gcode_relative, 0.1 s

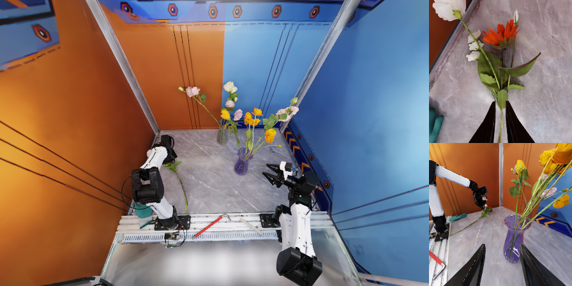R 198 -219 252, 57 82 -1, 82 -57 1, 56. L 366 372 103, 29 21 -93, 57 -82 -1, 17. Camera -133 59 878, 64 -1 -77, -2 -100 -1

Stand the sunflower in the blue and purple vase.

T1 G91 G1 X0.0 Y0.0 Z0.0 A0.0 B0.0 C0.0 S55.4
T2 G91 G1 X0.4 Y0.3 Z-0.2 A0.0 B0.0 C0.0 S15.7
